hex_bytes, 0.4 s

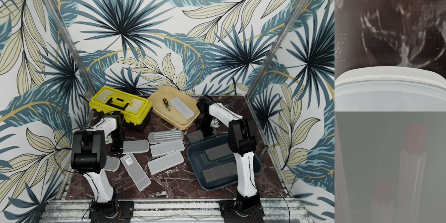R 221 861 515, -5 99 -10, 36 -7 -93, 81. L -270 861 423, -7 100 -6, -9 5 99, 89. Camera 883, 1 78 63, 100 -1 0

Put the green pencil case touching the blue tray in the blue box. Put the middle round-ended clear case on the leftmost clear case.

8008008038098027FF91F7FF7FF7FF7FB80A8087D6
